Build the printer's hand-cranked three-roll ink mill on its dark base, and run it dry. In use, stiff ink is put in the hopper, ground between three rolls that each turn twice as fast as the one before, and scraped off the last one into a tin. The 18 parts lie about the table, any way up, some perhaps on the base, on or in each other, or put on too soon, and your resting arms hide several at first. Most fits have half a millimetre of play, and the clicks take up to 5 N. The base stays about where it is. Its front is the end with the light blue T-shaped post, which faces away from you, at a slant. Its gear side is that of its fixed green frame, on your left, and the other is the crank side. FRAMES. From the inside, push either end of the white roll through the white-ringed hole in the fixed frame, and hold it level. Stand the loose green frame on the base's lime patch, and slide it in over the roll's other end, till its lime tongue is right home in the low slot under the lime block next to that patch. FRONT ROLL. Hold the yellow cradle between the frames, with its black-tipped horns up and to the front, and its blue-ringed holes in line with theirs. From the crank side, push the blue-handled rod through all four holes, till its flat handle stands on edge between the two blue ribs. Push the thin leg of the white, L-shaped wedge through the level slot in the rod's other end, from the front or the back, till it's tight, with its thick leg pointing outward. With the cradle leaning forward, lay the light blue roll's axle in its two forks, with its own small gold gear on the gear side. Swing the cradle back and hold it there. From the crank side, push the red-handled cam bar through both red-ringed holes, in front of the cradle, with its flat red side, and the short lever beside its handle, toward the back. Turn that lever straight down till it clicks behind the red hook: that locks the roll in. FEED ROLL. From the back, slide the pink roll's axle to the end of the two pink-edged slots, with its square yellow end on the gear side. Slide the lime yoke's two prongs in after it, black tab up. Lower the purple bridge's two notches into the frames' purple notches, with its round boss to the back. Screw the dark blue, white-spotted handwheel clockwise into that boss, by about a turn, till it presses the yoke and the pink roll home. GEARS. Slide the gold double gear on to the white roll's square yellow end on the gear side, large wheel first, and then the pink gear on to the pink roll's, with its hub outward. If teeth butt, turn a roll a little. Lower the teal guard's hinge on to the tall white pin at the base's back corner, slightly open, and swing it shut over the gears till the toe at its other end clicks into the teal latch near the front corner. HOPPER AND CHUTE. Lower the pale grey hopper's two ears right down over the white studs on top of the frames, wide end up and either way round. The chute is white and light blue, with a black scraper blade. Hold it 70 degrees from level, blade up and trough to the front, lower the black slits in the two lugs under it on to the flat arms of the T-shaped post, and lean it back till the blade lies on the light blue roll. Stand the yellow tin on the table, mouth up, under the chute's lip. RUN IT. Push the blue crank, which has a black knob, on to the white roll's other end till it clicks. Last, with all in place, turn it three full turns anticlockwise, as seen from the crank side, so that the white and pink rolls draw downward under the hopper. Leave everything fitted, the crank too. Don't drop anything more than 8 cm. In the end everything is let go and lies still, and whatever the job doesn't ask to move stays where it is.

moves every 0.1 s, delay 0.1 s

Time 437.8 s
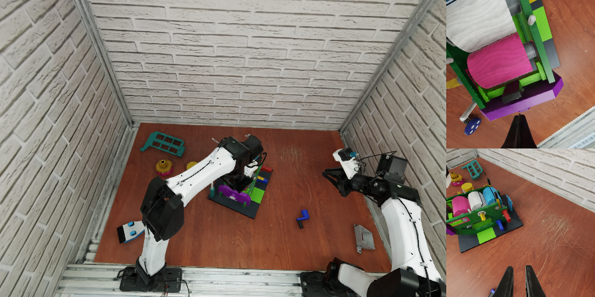C552 R591665353447554565577499563015 L515686347508599507568500427000

L474467504504483500540
L464478503504478501540
L459478503506475501531
L460480503508474500524
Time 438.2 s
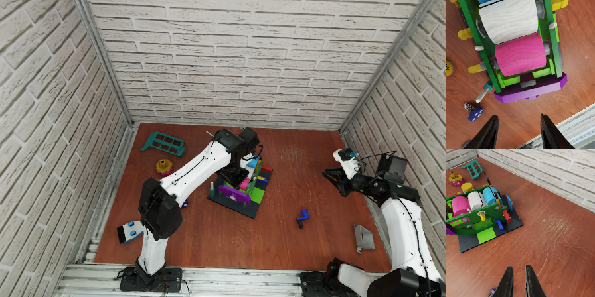C552 R591665353447554565577499563015 L509679349507599510578500438053

L462484503509474500509
L463492503510474500500
L465496505511474499500
L467501506512473498500
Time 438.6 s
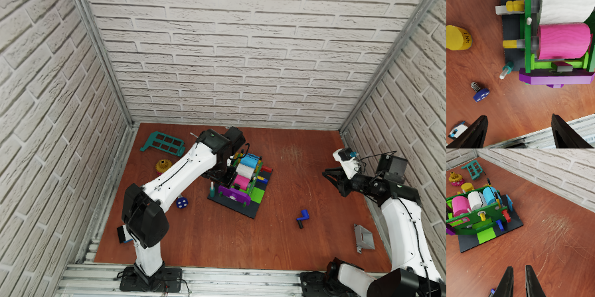C552 R591665353447554565577499563015 L498678349502599514590504456069

L468503507513473498500
L469509506514473498500
L469512505514473497500
L470517503515474497500
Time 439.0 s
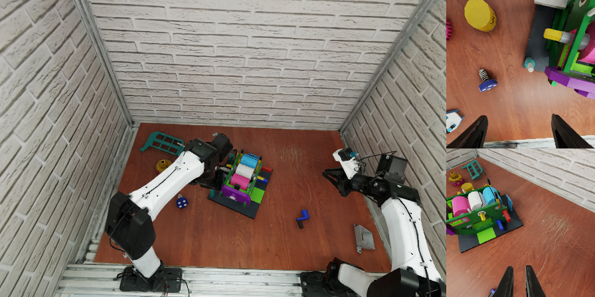C552 R591665353447554565577499563015 L486684347496598520598507484069

L471519503515475497500
L479513505514480497500
L481513505515482497500
L480515504515482497500
